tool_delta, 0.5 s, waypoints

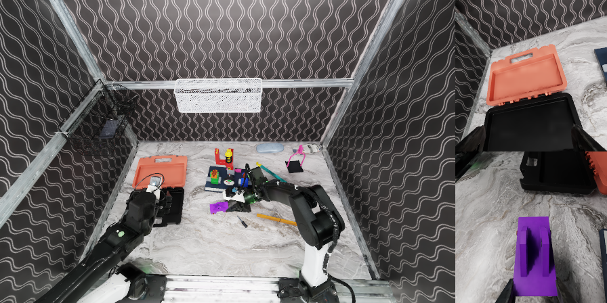R -17 795 379, -84 53 -10, -14 -3 99, 36. L -296 667 376, -13 44 89, 95 31 -2, 84. Camera 870, -2 75 66, 100 3 0

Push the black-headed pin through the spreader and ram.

R506489413477500501464 L489566488510483479491
